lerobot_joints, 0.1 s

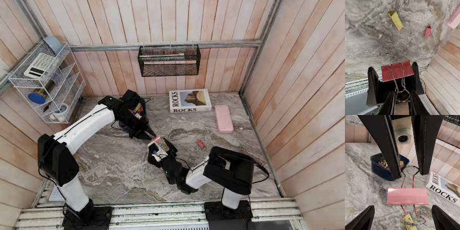R joints 64 97 25 63 41 -17, 265 -5 141, 91 39 -13, 41 -83 37, 80. L joints -31 103 95 -67 36 -58, 280 21 200, -13 -61 -78, 41 -75 52, 19. Camera -142 -72 857, 64 -1 -77, -4 -100 -2
{"right_j1.pos": 64.3, "right_j2.pos": 97.0, "right_j3.pos": 25.4, "right_j4.pos": 63.2, "right_j5.pos": 40.7, "right_j6.pos": -17.0, "right_grip.pos": 90, "left_j1.pos": -30.9, "left_j2.pos": 103.4, "left_j3.pos": 95.4, "left_j4.pos": -67.4, "left_j5.pos": 36.0, "left_j6.pos": -57.8, "left_grip.pos": 22}

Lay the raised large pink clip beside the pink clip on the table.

{"right_j1.pos": 62.9, "right_j2.pos": 98.5, "right_j3.pos": 27.1, "right_j4.pos": 67.1, "right_j5.pos": 38.7, "right_j6.pos": -17.5, "right_grip.pos": 90, "left_j1.pos": -31.0, "left_j2.pos": 103.3, "left_j3.pos": 95.3, "left_j4.pos": -67.4, "left_j5.pos": 35.4, "left_j6.pos": -57.7, "left_grip.pos": 7}
